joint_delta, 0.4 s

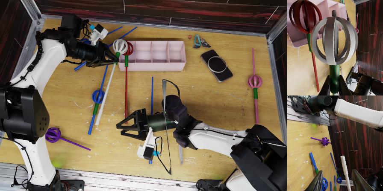R joints 43 95 36 44 -54 -89, 184 62 154, -15 98 -16, 21 18 96, 49. L joints -9 120 104 -53 53 -12, 438 100 169, 8 -83 -56, -17 -56 81, 15. Camera 1 6 846, 40 -2 -92, 0 -100 2

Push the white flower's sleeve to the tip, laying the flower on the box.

R345181425002685768501 L348446508554083341499
